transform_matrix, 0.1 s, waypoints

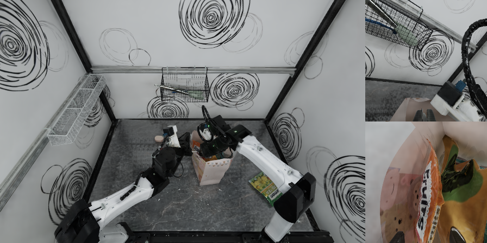R 335 -47 222, 24 37 -90, 46 -86 -23, 44. L 355 41 330, 91 -42 1, -37 -79 50, 5. Camera -75 64 892, 67 0 -74, 0 -100 1
right matrix: 0.857 0.458 0.236 0.335 0.357 -0.858 0.370 -0.047 0.372 -0.233 -0.898 0.222; gripper: 0.044
left matrix: 0.199 -0.371 0.907 0.355 0.454 -0.785 -0.421 0.041 0.869 0.495 0.012 0.330; gripper: 0.005

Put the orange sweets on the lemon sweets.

right matrix: 0.856 0.465 0.226 0.338 0.368 -0.855 0.365 -0.041 0.363 -0.229 -0.903 0.203
left matrix: 0.210 -0.373 0.904 0.354 0.454 -0.781 -0.428 0.040 0.866 0.501 0.006 0.331; gripper: 0.000
